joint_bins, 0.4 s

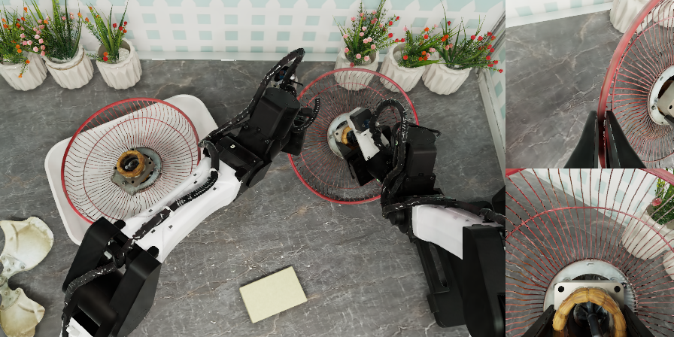R joints 3 117 58 30 -18 -24, 518 -228 69, 81 34 -47, 49 -84 22, 58. L joints -39 141 119 -13 -7 -15, 541 -96 112, 71 -38 -59, -39 -91 13, 6. Camera 72 1 867, 43 -3 -90, -2 -100 2

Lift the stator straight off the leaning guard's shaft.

128 129 127 130 128 129 125 128 127 127 128 129 128 9
